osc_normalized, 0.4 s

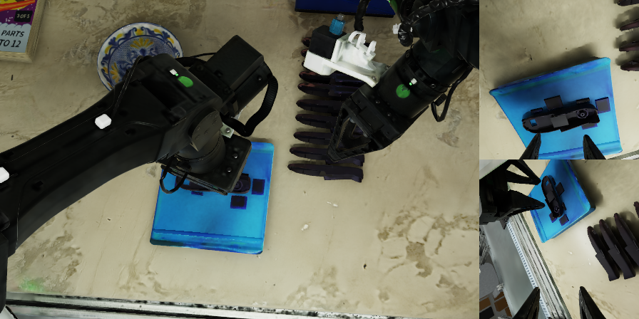R 255 -90 138, -34 56 -75, 59 -50 -64, 39. L 241 72 73, 0 -7 -100, -40 -91 6, 40. Camera 3 2 860, 31 4 -95, 1 -100 -4

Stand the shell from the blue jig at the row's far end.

[0.000, 0.000, 0.000, 0.000, 0.000, 0.000, 0.18, -0.012, -0.011, -0.045, 0.024, -0.007, -0.433, 0.12]
